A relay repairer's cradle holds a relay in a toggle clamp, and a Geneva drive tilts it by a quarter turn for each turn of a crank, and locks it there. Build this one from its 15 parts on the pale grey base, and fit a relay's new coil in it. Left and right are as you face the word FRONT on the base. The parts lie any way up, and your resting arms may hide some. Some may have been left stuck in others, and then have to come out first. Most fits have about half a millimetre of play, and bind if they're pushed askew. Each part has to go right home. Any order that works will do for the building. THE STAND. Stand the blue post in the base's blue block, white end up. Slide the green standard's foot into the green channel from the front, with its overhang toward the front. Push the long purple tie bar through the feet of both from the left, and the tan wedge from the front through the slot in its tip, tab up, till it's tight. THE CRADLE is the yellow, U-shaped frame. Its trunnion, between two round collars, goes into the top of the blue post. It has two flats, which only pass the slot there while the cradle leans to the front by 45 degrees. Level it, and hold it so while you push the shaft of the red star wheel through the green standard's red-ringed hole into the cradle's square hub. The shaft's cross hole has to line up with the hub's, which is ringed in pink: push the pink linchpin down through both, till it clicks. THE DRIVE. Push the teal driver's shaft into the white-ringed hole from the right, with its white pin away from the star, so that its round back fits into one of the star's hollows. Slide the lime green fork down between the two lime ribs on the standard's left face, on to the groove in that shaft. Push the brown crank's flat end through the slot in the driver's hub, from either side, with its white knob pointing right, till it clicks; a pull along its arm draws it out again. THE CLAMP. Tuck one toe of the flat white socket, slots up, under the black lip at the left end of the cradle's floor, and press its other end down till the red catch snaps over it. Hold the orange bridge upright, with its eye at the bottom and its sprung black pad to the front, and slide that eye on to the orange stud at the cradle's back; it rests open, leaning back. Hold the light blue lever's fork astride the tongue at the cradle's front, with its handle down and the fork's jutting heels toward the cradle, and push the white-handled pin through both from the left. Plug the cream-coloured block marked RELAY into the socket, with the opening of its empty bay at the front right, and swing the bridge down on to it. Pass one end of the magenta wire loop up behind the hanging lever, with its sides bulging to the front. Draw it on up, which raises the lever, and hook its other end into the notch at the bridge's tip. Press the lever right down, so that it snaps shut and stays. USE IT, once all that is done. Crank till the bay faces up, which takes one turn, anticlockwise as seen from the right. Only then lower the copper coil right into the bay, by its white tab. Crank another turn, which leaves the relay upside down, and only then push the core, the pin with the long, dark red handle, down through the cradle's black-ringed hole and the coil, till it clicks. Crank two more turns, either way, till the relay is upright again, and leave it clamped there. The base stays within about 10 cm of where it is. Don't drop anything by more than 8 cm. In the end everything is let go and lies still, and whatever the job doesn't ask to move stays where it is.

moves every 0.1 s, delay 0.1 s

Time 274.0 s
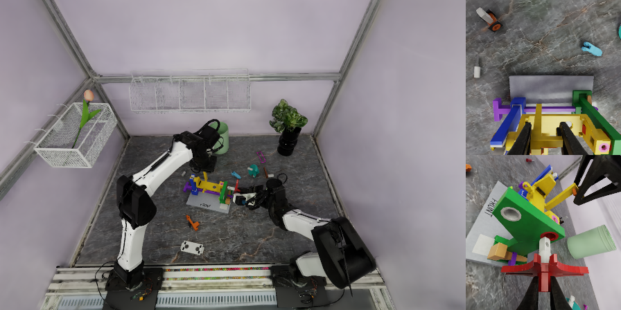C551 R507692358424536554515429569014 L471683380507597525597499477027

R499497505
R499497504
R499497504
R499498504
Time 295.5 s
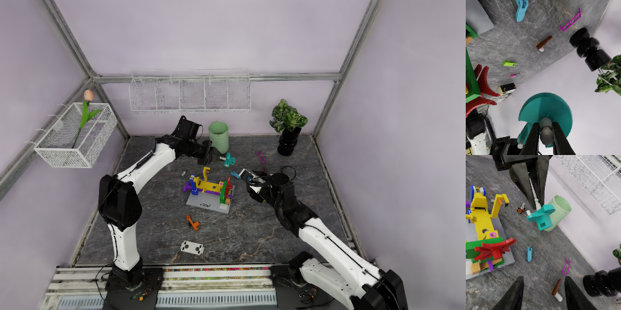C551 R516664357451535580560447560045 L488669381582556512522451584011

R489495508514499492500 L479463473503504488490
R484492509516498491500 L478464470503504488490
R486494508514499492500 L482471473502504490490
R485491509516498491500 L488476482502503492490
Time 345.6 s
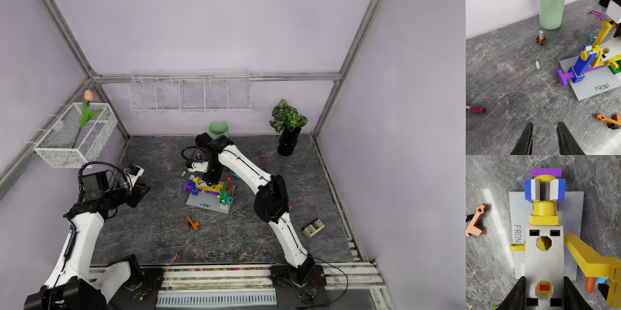C551 R477688365476597502524504597040 L414674354542561567585499447023

R512503502
R512505501
R513506501
R511506499
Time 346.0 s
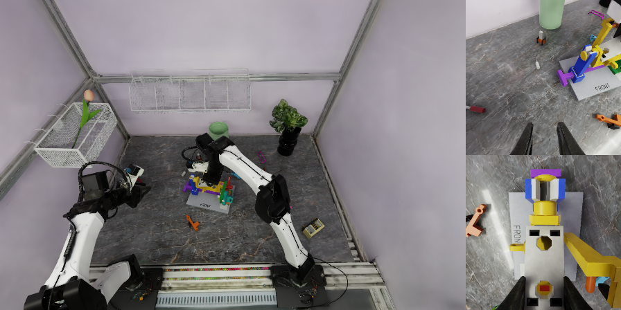C551 R477688365475597503524503597040 L414674354542561567585499447023

R508505498499500497490
R508505498499500497490
R506505498498500497490
R505506499498500497490
R505506498498500496490
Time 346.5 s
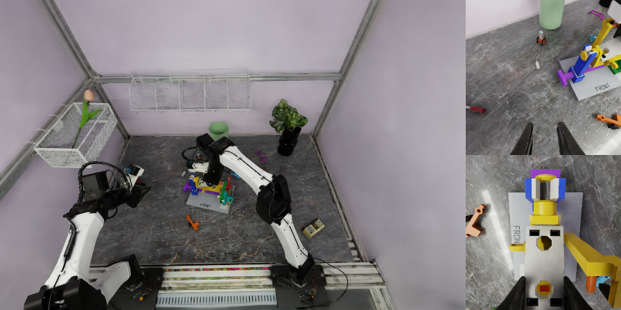C551 R477689365475597503524503597040 L414674354542561567585499447023

R505506498498500496490
R505506498498500496490
R505506498498500497490
R505506498498500497490
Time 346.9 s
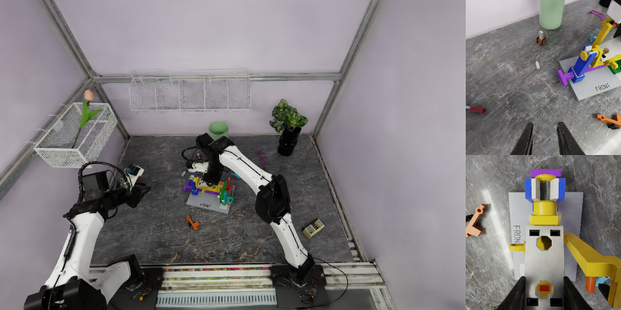C551 R477688365476597503524503597040 L414674354542561567585499447023

R505506498498500497490
R505506498498500497490
R505506498498500497490
R505506498499500497490
R505506498499500497490
R505506498499500497490
R505506498498500497490
R505506498499500497490
R505506498498500497490
R505506498498500497490
R502504499499500498490
R500503500
R500504500
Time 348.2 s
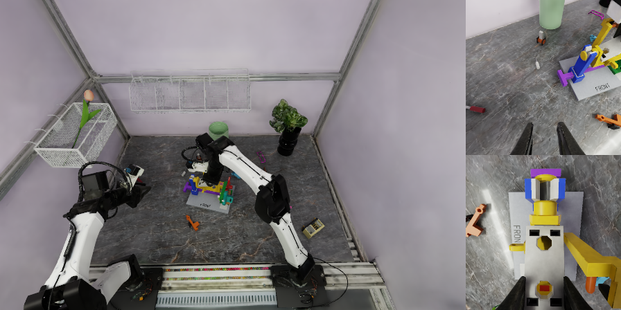C551 R477688365476597502524504597040 L414674354542561567585499447023

R500506500500500497490
R500507501
R500509500500500497490
R501509500499500497490
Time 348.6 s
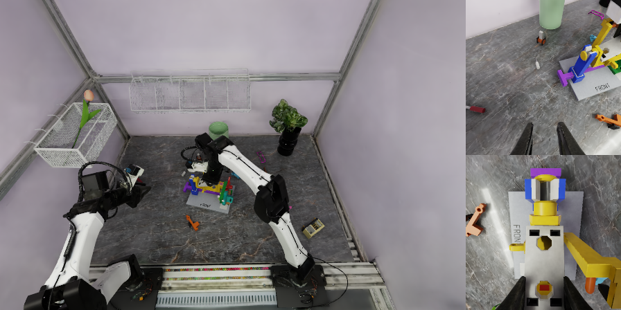C551 R477688365477597502524503597040 L414674354542561567585499447023

R501509500
R501509500
R501509500
R501509500
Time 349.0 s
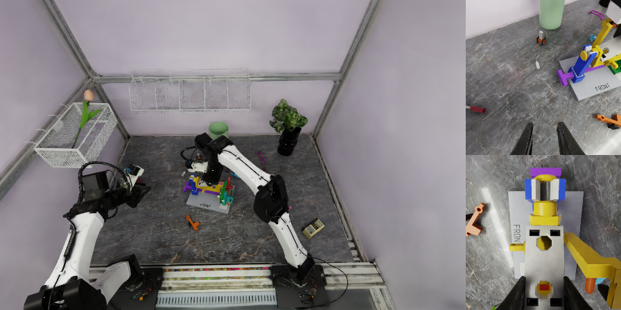C551 R477688365477597502524503597040 L414674354542561567585499447023

R501509500
R501509500
R501509500
R501509500
R501509500
R501509500
R501509500
R501509500
R501509500
R501509500
R502503500
R502497499
R502497499500499497490
R501496498
R505497500
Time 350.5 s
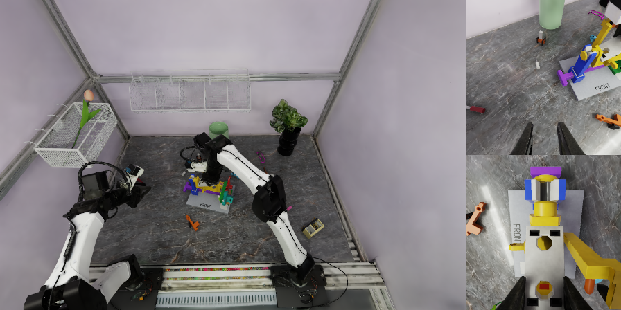C551 R477688365479598502524503597040 L414674354542561567585499447023

R508498501
R508498501
R509498501501500500490
R511498502
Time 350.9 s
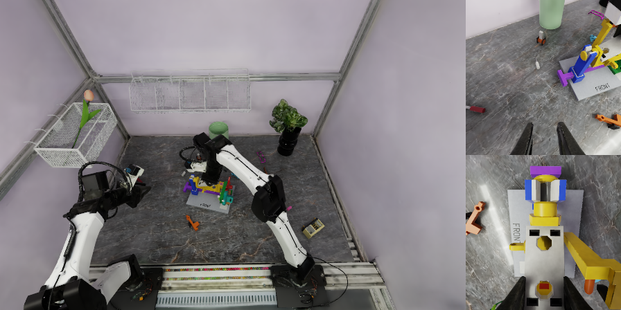C551 R477688365480598502524503597040 L414674354542561567585499447023

R510499502501500501490
R509500502
R508502501
R508503501
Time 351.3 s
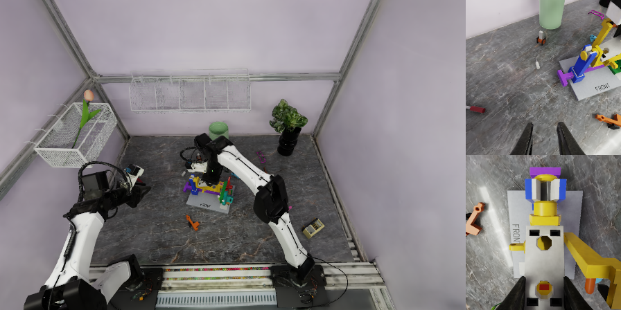C551 R477688365478597503524502597040 L414674354542561567585499447023

R508505501
R508506501
R508506501
R508506501
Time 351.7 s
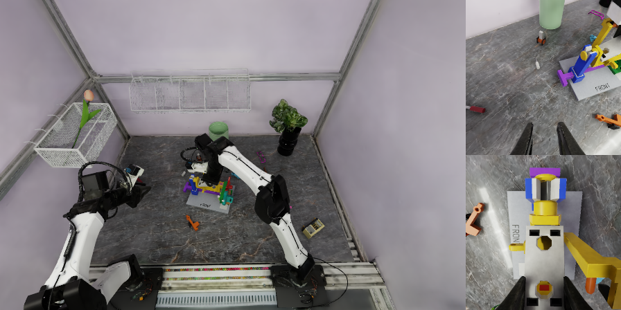C551 R477688365477597504524501597040 L414674354542561567585499447023

R508506501
R508506501
R508506501
R508506501
R508506501
R508506501
R508506501
R508506501
R508506501
R508505501
R508505501
R506500500499500497490
R504494499499500497490
R504493499499500496490
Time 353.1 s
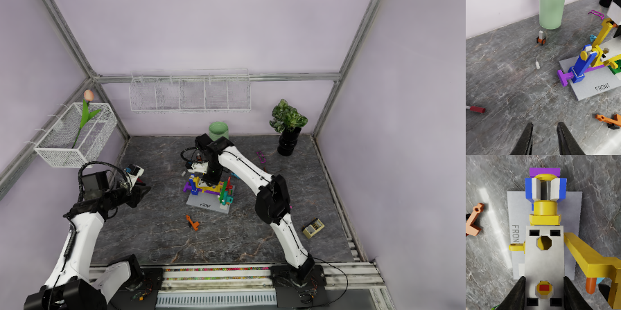C551 R477688365477597504524501597040 L414674354542561567585499447023

R504492498499500496490
R506493500
R510494501
R510494501
